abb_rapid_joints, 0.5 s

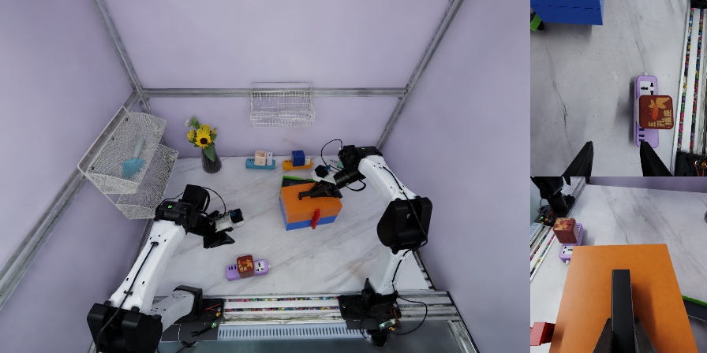R joints 7 110 102 -85 -56 -94, 332 -123 223, -13 82 -55, 99 16 1, 16. L joints -10 65 62 -73 34 64, 187 172 195, 11 -58 -81, -98 -19 1, 40. Camera -128 63 874, 64 -1 -77, -2 -100 0
T_ROB_R: MoveAbsJ [6.8,109.7,102.3,-85.2,-56.1,-94.4], vmax, fine, tool0;
T_ROB_R: g_MoveTo 16.0;
T_ROB_L: MoveAbsJ [-10.1,65.1,62.2,-72.9,33.6,63.7], vmax, fine, tool0;
T_ROB_L: g_MoveTo 40.0;

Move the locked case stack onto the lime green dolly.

T_ROB_R: MoveAbsJ [4.4,120.6,118.7,-77.0,-55.6,-77.5], vmax, fine, tool0;
T_ROB_R: g_MoveTo 0.0;
T_ROB_L: g_MoveTo 40.1;
